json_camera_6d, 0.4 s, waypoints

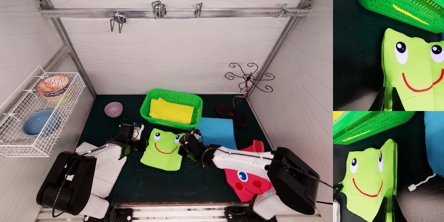R 87 201 781, -28 9 96, 85 48 20, 9. L -113 181 819, 46 13 88, 89 -9 -45, 9. Camera 793, 0 -64 -77
{"right": {"position": [0.087, 0.201, 0.781], "rotation": [0.437, -0.874, 0.214, 0.855, 0.478, 0.204], "gripper": 0.009}, "left": {"position": [-0.113, 0.181, 0.819], "rotation": [-0.025, -0.988, 0.155, 0.887, -0.094, -0.453], "gripper": 0.009}}

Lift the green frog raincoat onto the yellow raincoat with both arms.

{"right": {"position": [0.088, 0.152, 0.677], "rotation": [0.432, -0.877, 0.210, 0.863, 0.469, 0.189], "gripper": 0.000}, "left": {"position": [-0.112, 0.122, 0.704], "rotation": [-0.032, -0.980, 0.197, 0.878, -0.121, -0.462], "gripper": 0.000}}
